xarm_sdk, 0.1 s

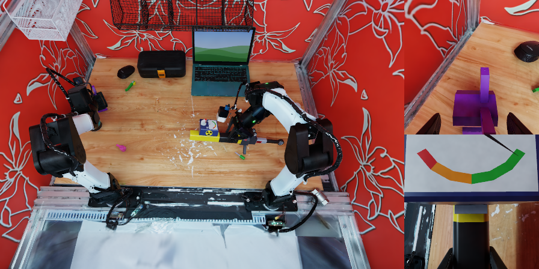R 217 -134 135, -30 61 -73, 94 6 -34, 33. L 410 457 102, 79 34 -50, 39 -92 -1, 69. Camera -154 -33 869, 46 0 -89, 2 -100 1
right.set_servo_cartesian([217.3, -133.6, 134.6, -155.4, -36.3, 78.4])
right.set_gripper_position(291)
left.set_servo_cartesian([410.2, 456.8, 101.7, -179.4, -59.8, 22.7])
left.set_gripper_position(607)

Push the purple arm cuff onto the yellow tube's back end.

right.set_gripper_position(185)
left.set_servo_cartesian([418.2, 458.9, 88.3, -179.4, -60.0, 22.5])
left.set_gripper_position(597)
